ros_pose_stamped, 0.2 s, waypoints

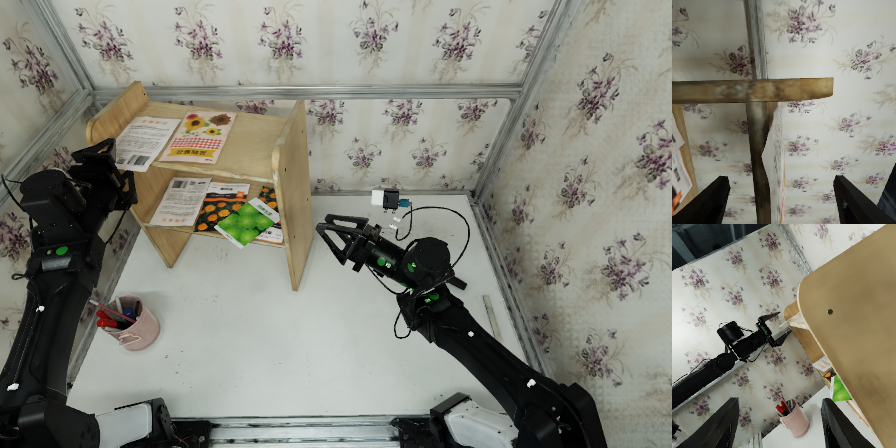R 276 -54 399, 43 86 26, 80 -24 -55, 58. L 414 360 434, 100 1 0, 0 -1 100, 74. Camera -132 -58 884, 64 -2 -76, -1 -100 1
right_pose: {position: {x: 0.2759, y: -0.0538, z: 0.3995}, orientation: {x: -0.591, y: -0.150, z: -0.519, w: 0.600}}
right_gripper: {position: 0.0575}
left_pose: {position: {x: 0.4143, y: 0.3600, z: 0.4342}, orientation: {x: 0.502, y: 0.500, z: 0.505, w: 0.493}}
left_gripper: {position: 0.0738}

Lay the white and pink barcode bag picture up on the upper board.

right_pose: {position: {x: 0.2632, y: -0.0574, z: 0.4233}, orientation: {x: -0.568, y: -0.165, z: -0.528, w: 0.610}}
right_gripper: {position: 0.0568}
left_pose: {position: {x: 0.4104, y: 0.3571, z: 0.4282}, orientation: {x: 0.506, y: 0.504, z: 0.493, w: 0.497}}
left_gripper: {position: 0.0743}
